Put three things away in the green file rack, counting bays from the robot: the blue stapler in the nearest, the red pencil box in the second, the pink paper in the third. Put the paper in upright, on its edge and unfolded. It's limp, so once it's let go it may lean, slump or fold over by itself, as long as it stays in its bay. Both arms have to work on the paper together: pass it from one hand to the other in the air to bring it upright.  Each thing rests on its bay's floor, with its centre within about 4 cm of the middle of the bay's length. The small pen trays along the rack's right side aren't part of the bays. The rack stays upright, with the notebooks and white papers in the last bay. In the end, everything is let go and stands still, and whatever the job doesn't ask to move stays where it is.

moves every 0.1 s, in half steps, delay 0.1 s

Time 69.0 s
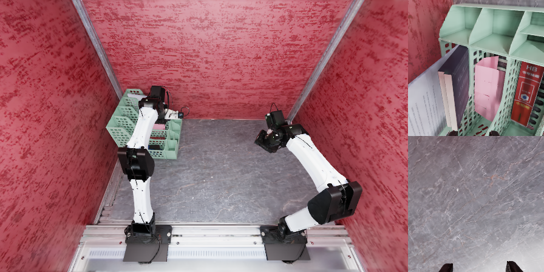C551 R571668371491589544584531456039 L444665415494583556497556417022

hold
hold
hold
hold
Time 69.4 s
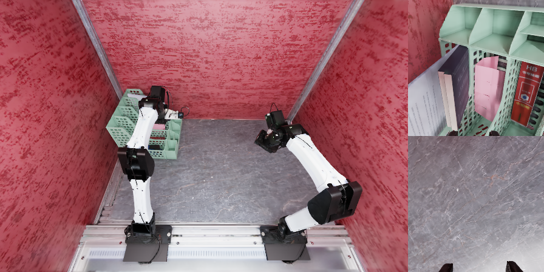C551 R571668371491589544584531456039 L444665415494583556497556417022

done
